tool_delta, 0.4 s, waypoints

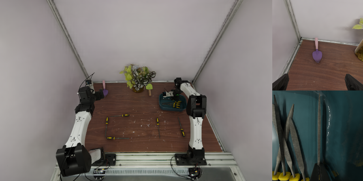R 330 872 626, -12 99 11, 8 -10 99, 3. L -318 622 525, -13 44 89, 99 -1 15, 93. Camera 897, -1 76 65, 100 2 0

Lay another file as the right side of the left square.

R521496408499499528497 L500500500500500500500
